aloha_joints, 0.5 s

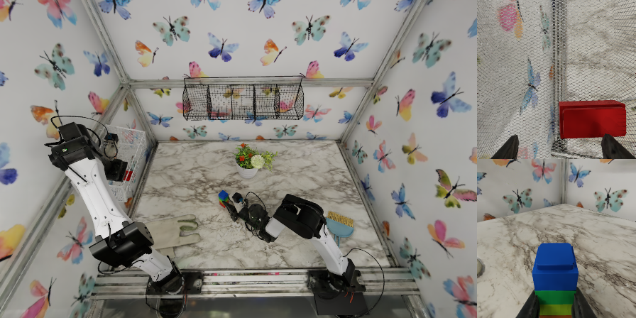R joints 55 133 50 77 4 0, 317 115 62, 64 76 -9, 76 -65 0, 31. L joints 35 95 120 -87 2 37, 286 499 333, 39 24 -89, 0 -97 -26, 70. Camera -117 65 897, 63 -1 -78, -1 -100 0
[0.605, 1.660, 2.091, -1.527, 0.034, 0.641, 0.77, 0.956, 2.325, 0.881, 1.352, 0.072, -0.007, 0.34]

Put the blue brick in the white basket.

[0.523, 1.486, 2.177, -1.521, 0.311, 0.424, 0.75, 0.956, 2.325, 0.881, 1.352, 0.072, -0.007, 0.00]
